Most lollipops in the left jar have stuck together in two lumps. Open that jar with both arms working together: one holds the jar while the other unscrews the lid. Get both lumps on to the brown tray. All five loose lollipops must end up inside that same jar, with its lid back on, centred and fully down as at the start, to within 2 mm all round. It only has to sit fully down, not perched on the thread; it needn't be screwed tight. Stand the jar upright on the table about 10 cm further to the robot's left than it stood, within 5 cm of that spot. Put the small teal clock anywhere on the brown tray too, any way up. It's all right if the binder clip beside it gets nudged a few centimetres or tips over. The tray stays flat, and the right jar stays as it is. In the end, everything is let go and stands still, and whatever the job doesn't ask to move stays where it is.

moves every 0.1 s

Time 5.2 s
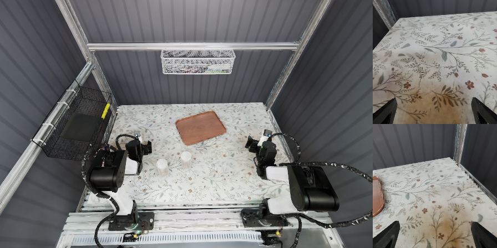C551 R602696385523531592597503475092 L432709390484544589599510513092

R475492493500495499500
R451484487500489499500
R432476480501485498500
R433476477500487498500
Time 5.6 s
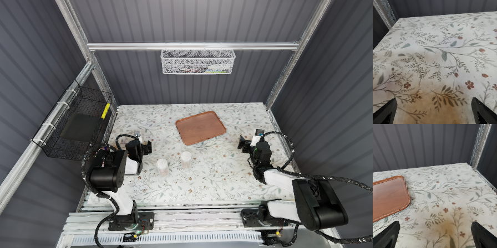C551 R584688382508527596600502491092 L432709390484544589599510513092

R439484475497489497500 L503488494494504499500
R442489475495491496500 L507476489487508498500
R442484478496492496500 L511463485482512497500
R441477480498492497500 L512460485479514497500
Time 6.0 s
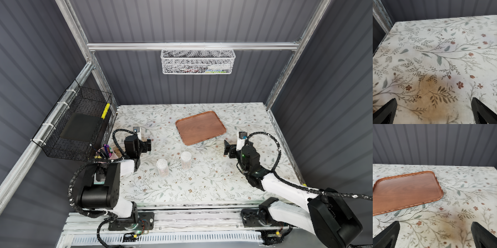C551 R559683374491529595599499510092 L435697389491548587599508506092

R442476479500493498500 L513474477473515498500
R444477477500494498500 L515490468467516498500
R444482475500496498500 L519494462464516498500
R443486474500497498500 L521489460465515498500
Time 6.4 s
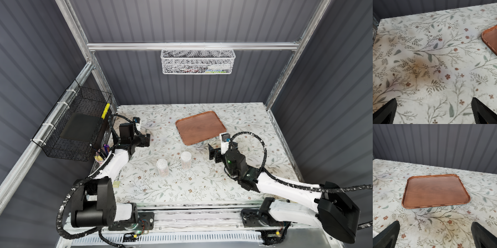C551 R535676365476529593597497526092 L439686385502566575599506491092

R444491471501499499500 L523485458466512499500
R445493468501501500500 L525485455467511499500
R446494467502502501500 L527490452466508500500
R446493467503503502500 L526496450464505502500
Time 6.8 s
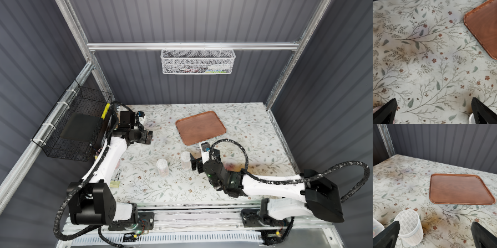C551 R512676352468530590594494535092 L447677377509582556598503480092

R447493467503504503500 L526500448464501503500
R446493467503504503500 L523500448465498505500
R445496468503504503500 L520499448466496507500
R445501469503503503500 L519497449467495508500
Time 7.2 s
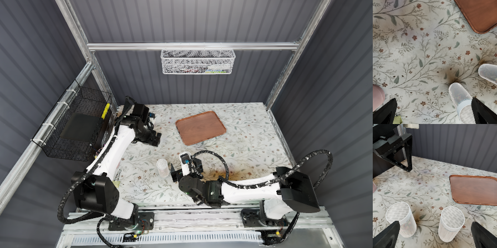C551 R490675339464527589592495539092 L458676366509595530597499475092

R446514473504504502490 L517501453471497509492
R446523477504505502490 L516505458475499509491
R461527486504506502493 L513510464479502508486
R475523492504506504500 L513511470483504507490
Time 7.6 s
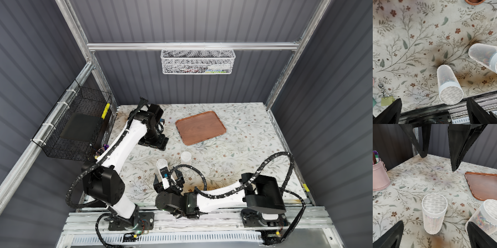C551 R473686331464526590592491539081 L466678356504599510596499472078

R492509499503506505500 L506507479488502506495
R497496501503505506500 L500502486492500504500
R498490502502504506500 L495499491495499504500
R498490501502504506500 L494497493496498503500
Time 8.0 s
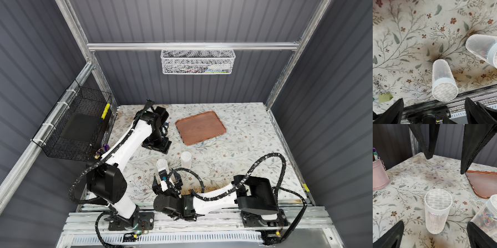C551 R472688331465524590592492538080 L469679353503600505595499469075

R499492501502504504500 L494498493496498503500
R500493501502504503500 L494498494496498503500
R500496500501503502500 L495498495497499503500
L496499496498499502500
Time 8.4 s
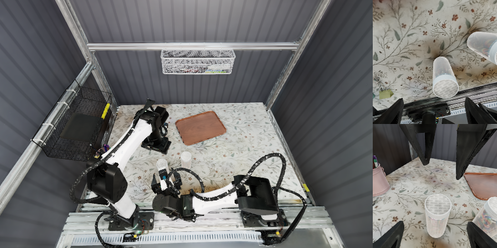C551 R471685332467522592594495535080 L468679352501600502595500470075

R501503499 L497500497
R500503500 L498500499
hold
hold
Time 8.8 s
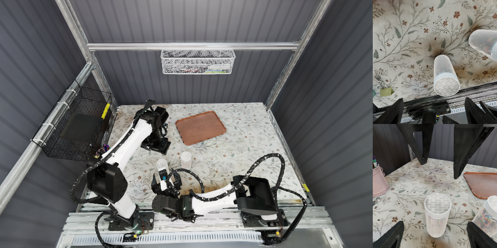C551 R471686332468522592594495534080 L468679351500600501596501470075

hold
hold
R499514511502500500500
R498526521505500502500
R496537528507500502500
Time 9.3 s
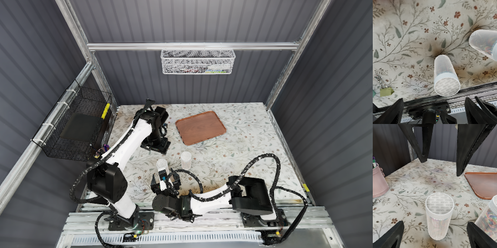C551 R471690334468519593594495533080 L467679351500600501596501471075

R497542531508499502500
R494531525508498504500
R492518517508496506500
R491510512507496507500
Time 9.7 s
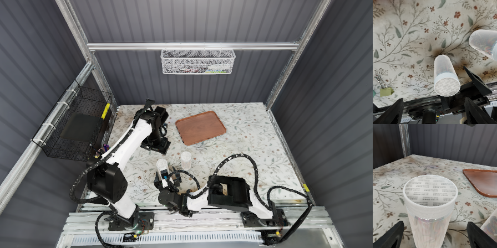C551 R471705343471513595595492531080 L467679351500600501596501471075

R491509511507496507500
R492506508506496506500 L505509490
R493503507504496505500 L510518481500501500500
R495499506503497504500 L513525475
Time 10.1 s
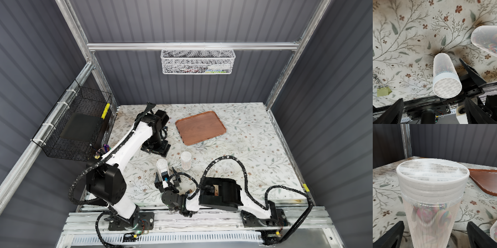C551 R469710345469509595595493531080 L468683348499600499596501470075

R494499505502497504500 L515524477
R495499504501497503500 L511521488503500498500
R497501503501497501500 L507520497503499498500
R497499502501497501500 L505516502503499498500
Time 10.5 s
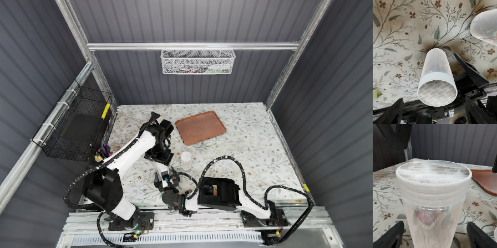C551 R469709345469507595595495531080 L471690342499600499595501469075

R497499502501497501500 L504514502503500498500
R498500502501497500500 L504508501
R498500502501497500500 L503504500
R498500502 L503500500
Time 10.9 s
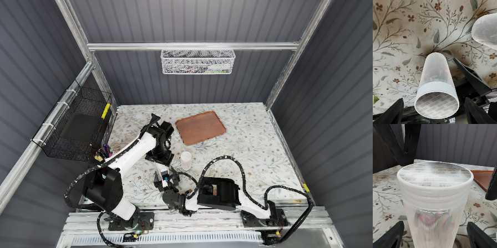C551 R468709345468506594594496533080 L471693343499600501595501469075

L502500499
L502500497
L501500497
L501500497
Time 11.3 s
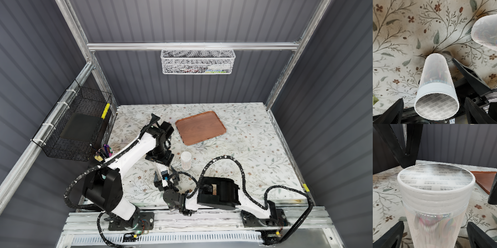C551 R468709346467506594594496533080 L471693343500600501595501469075

R502501500 L501499498
R502502500
R502502500
R502501500
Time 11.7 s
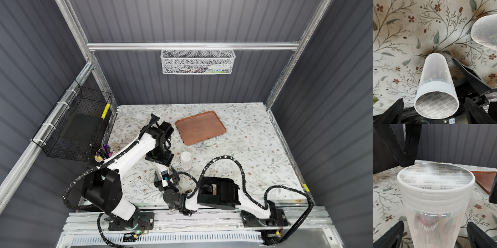C551 R468709346467506594594495534080 L471693343500600502595500469075

hold
hold
hold
hold
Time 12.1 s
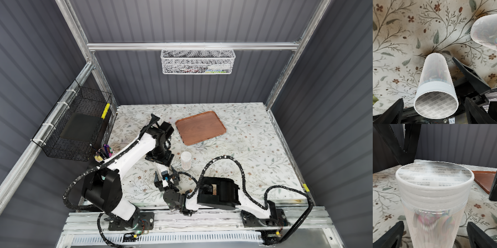C551 R468709346467506594594495534080 L471693343500600502595500469075

R500499500500500500460 L502500499500504500469
R500499500500500500460 L504500499500508500469
R500499500500500500479 L503500500500507501484
R500499500500500500486 L502500500500506501490
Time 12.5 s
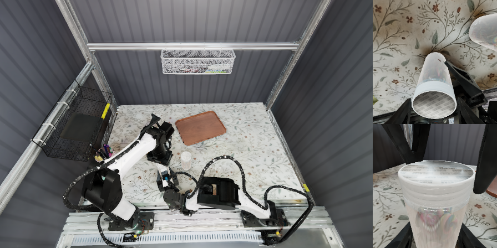C551 R468709346466506594594495534055 L472693343500600502595500469055

R500499500500500500486 L501500500500506501490
R499499500500500500486 L501500500499506501490
L500500500499486500490
L499500500499466500490
L498500501499447500490
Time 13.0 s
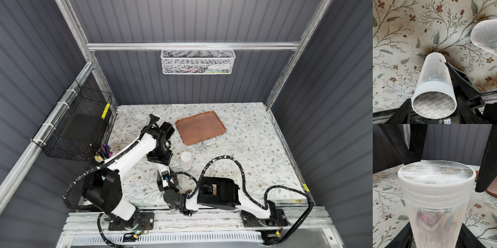C551 R468709346466506594594495534055 L472693343500600502598500481055

L497501501499435500490
L497501500499429500490
L498501500499427500490
L497500499499426500490
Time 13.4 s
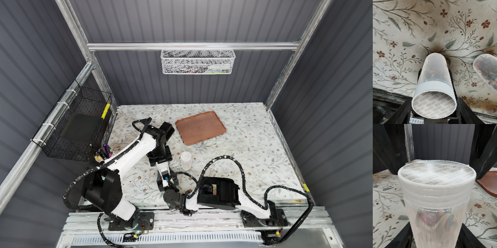C551 R468709346466506594594496534055 L471693344498600501591501542055

L497499499499425500490
L498499499499445500490
L498499499499464500490
L498492499499480500490
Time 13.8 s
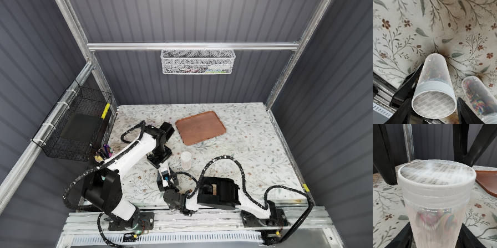C551 R468709346466506594594496534055 L470693345498600500560501580055

L499485500499489500490
L499478500500493500490
L499474500500495499490
L499481500500496499490
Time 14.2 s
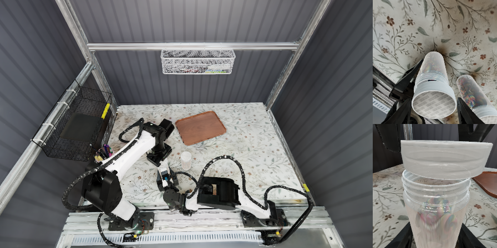C551 R468709346467506594594494534055 L471688346498600501556500583055

L497489497498497500490
L496494496498497501490
L497496497498497501490
L497496498499497500490
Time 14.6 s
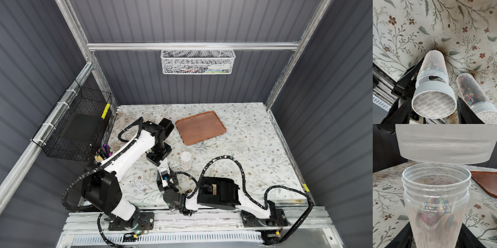C551 R468709346467506594594494534055 L470687345498600501556500583055

L497496499499497500490
L498496499
L498497500
L499498500
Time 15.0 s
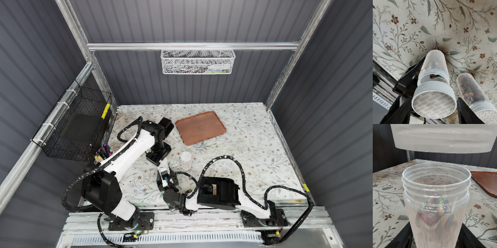C551 R468709346467506594594494534055 L470686345498600500554501584055

hold
hold
hold
hold
L480499517500502500490
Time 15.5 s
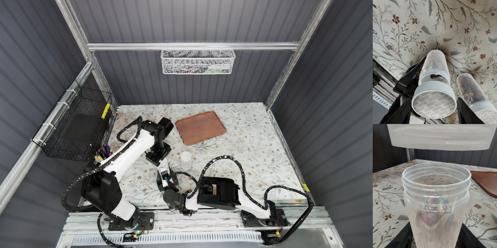C551 R468709346467506594594494534055 L469686345498600500553501585055

L461498534500503500490
L449514544500514501490
L451535543499528502490
L457552539498539502490
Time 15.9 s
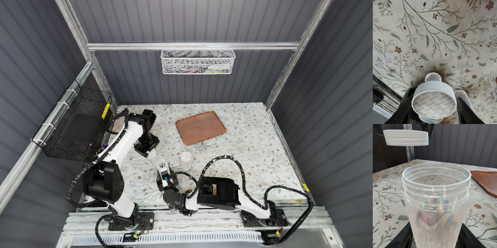C551 R468709346467506594594495534055 L453688357499600500558501582055

L458559541499544501490
R500473503495501499490 L458561543501546501490
R499447505491502497490 L459562544502546500490
R498423508488502495490 L472559533503537500490
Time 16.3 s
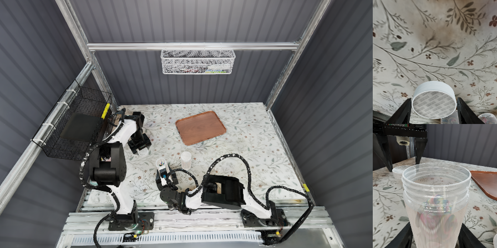C551 R467703346467512594594493534055 L440706368499600498582502557055

R499408511487503497490 L485557523503527500490
R509424529487505490490 L496545513503518501490
R522452544487506479490 L500535509503512501490
R536488561489506467490 L501524507503508501490
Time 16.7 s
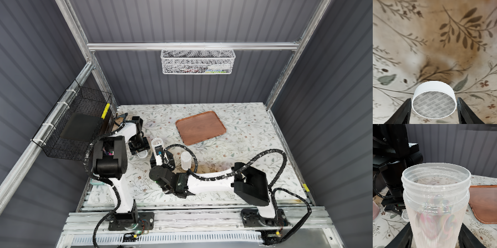C551 R468675356472523593595494530055 L437716372499600500590501544055

R543508568490505462490 L501517505502506501490
R546511567492504461490 L501514503500504501490
R542505564493502462490 L501513500499504501490
R542506557494500463490 L501513499499504501520
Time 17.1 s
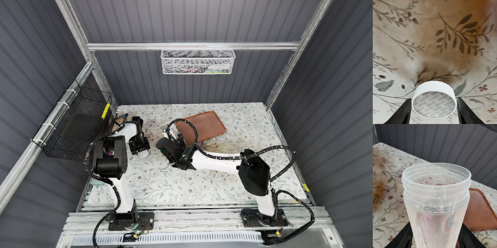C551 R485676380491538592591465523055 L437717373499600502591500542058

R544515550494499462490 L501512499499503501520
R554531537493498461490 L501511498498503501514
R559539528492498461490 L500508498
R564545516492498462490 L499489499
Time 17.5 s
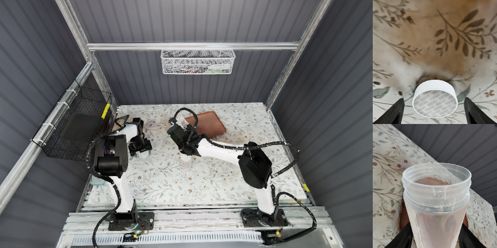C551 R504685393507546588574438527055 L437720372499600500592500540074

R568545508493498464490 L499471499
R568538504495497467490 L502456490507502502500
R567526506498497471490 L505444482514504504500
R558512510501497476490 L507453466524507507500
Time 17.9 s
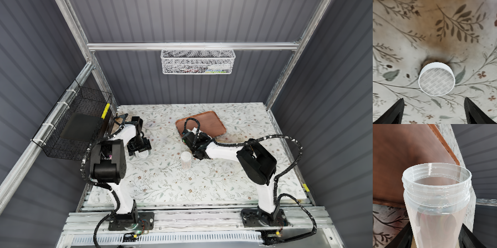C551 R529706391523554581545420540055 L438711368497600507593500537074

R550505513503497478490 L507469458530509509500
R529495513504496483490 L505487456533509510500
R513488511505495486490 L503491465536509511500
R502483511505494488490 L495488474540508511500
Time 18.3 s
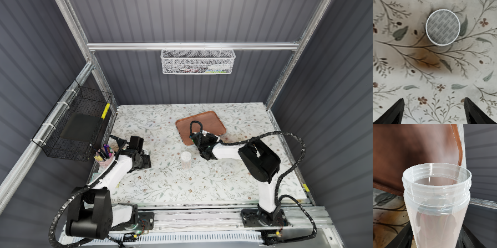C551 R540710394528552581530415544055 L441709347491594534597500526074

R500486509504494488490 L488485476542506511500
R502489508502495487490 L471485482536501509500
R503492507502495487490 L458487485529497508500
R502494507501495487490 L448489489522495507500
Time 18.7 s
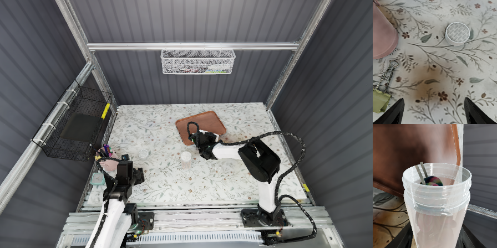C551 R539708395526550582518414547055 L429706338481575564596499529074

R501495508501495487490 L452494487516498506500
R502497509500495486490 L459495489512502504505
R501497511500495487490 L466494492509506503505
R501497514501496488490 L468492497508507503508
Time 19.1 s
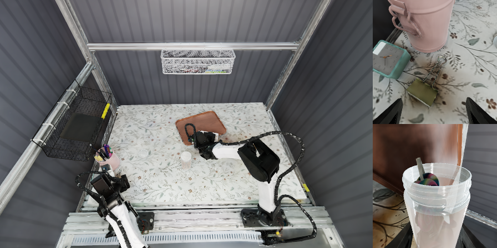C551 R539709396526550583505414551055 L410709329468571563589500545079

R500495517501497489490 L467489501509508504505
R499493518501497491490 L462486503509506506508
R499492518501497491490 L454480503510504508506
R500494517501497491490 L464473509510505511500
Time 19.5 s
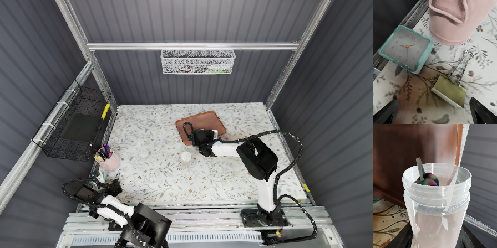C551 R539707400527549583496414551055 L400714324471574561587494549088

R499496517500497491490 L474469514511506513500
R499498516499496491490 L485471516510507513500
R498497517499496491490 L490474514509506510500
R499497512500497493490 L492478512507505508500
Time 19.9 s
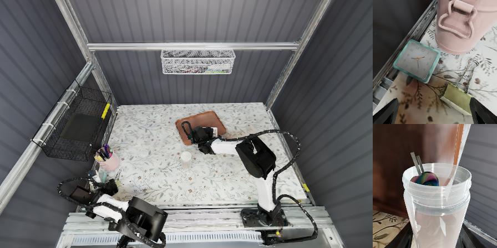C551 R539706404527548584489415552055 L397711326469570564589497546088

R500499508500498495490 L493480510507504506500
R500500505500499496490 L493483509505503505500
R500500505 L496488506504501504500
R500500504 L498494503
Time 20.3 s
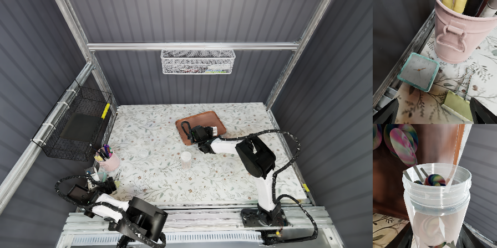C551 R539706405526548584486416553055 L395706328467565569590500543088

R500500504
R501500504 L501502499
R501499503 L501504499
R502498502 L502504498
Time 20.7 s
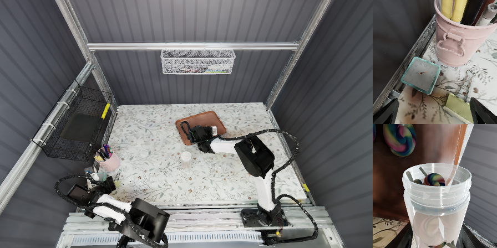C551 R538707406527548583484417553055 L394705328466563569590501543088

R501497501 L502504499
R501497501 L502504499
R501497501 L502504499
R501498501 L501504498
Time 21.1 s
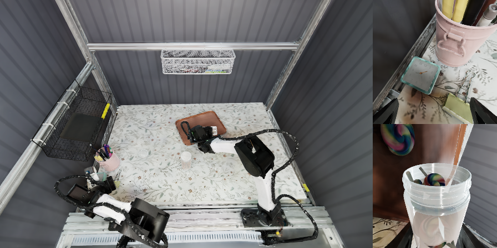C551 R539706406527548584484417553055 L394705328466563569590501544088

L501504498
L501503499
L502503499
L501502499
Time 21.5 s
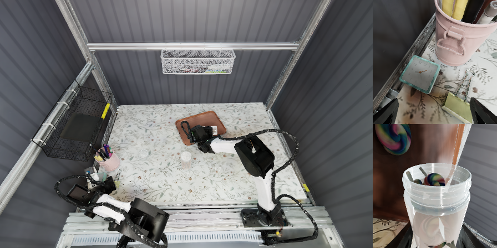C551 R539706406527547584484416552055 L395705328466564569590500544088

hold
hold
hold
R499499503499499498490 L491502507503502502500
R498498506499498496490 L482505514508504503500
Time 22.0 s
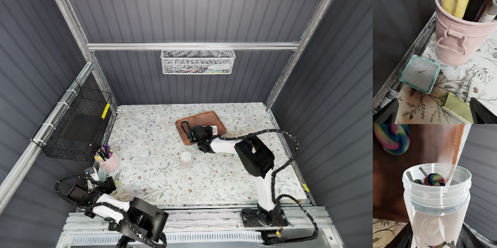C551 R539706406527547584484416552055 L394707329467564569590499544088

R498497510498497494490 L475506521512506505500
R499499510497497493490 L470500525515507509500
R500501510497497493490 L470495526514506512500
R500502509496497494490 L472494525511506513500
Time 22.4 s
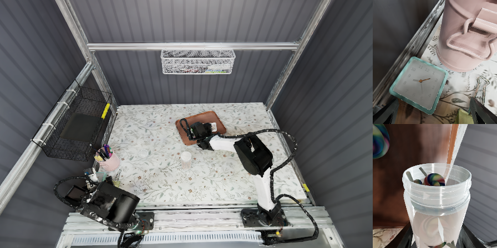C551 R538703411528545585480416551055 L389714334472560575592494539088

R500504509496496494490 L478498520508504511500
R499504510496496494490 L483503516505503508500
R498504510495496495490 L486504512505502507500
R497504510495496495490 L489506509504501506500
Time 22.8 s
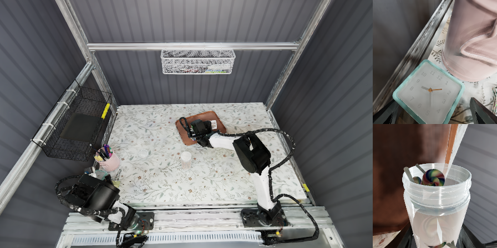C551 R539703415529544585475418551055 L385718338472556578593495537088

R497505508495496496490 L491502507503501506500
R497506508495496497490 L494502502501500504500
R497508507495496498490 L497503499499499503462
R497508508495496498490 L498504497498499502462
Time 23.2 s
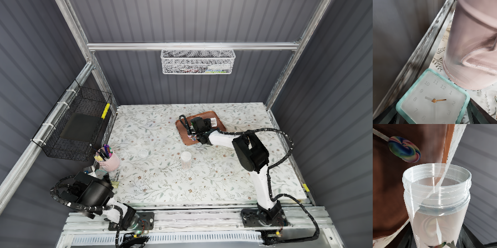C551 R539702419530544585473419552055 L384717339471552580593497535079

R497508508496496499490 L499505497497499501472
R496508508496496499490 L499505497497499501472
R496508505496496499490 L499505497498499500472
R495508502496496500490 L500504497
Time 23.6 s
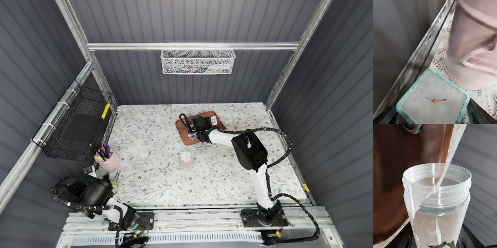C551 R539702422530544585472419552055 L384717340471552580594498535079

R495507499496496500490 L503492493498498500490
R494507498496497500490 L507480490499497500490
R495507498496497500490 L511468487500496500490
R495507498496497500490 L511461489502496500490
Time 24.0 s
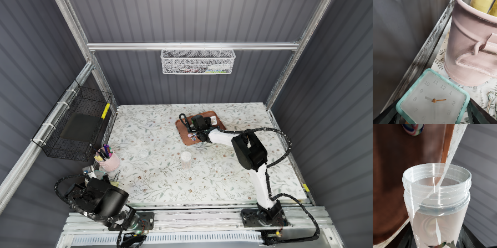C551 R539702422529545585472420552055 L385711336465552578592503539079

R496507498497497500490 L510474493502498497490
R497506498497498500490 L509489497501499494490
R498503498 L504497499501500493490
R499502499 L500494501503500497490
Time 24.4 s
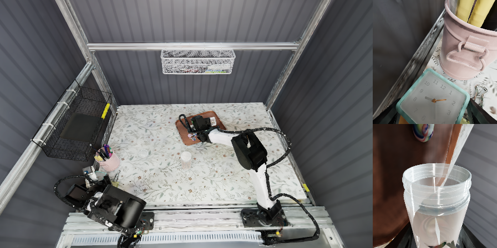C551 R538704421528547584471421554055 L388710334467556576591499540079

L496487504504500500490
L494484505505501502490
L494484505505501502490
L495486505505501502490
